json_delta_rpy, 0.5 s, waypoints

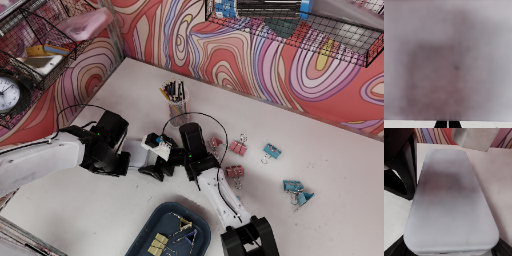R 379 254 15, -22 91 -35, 97 22 -2, 85. L 307 309 28, 16 6 -98, 29 -96 -1, 0. Camera 135 -10 722, 48 21 -85, 40 -92 0

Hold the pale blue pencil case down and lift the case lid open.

{"right": {"grip": 0.82}, "left": {"position": {"x": 19.4, "y": 5.1, "z": 47.3}, "rotation": {"roll": 2.2, "pitch": -8.3, "yaw": -0.7}}}
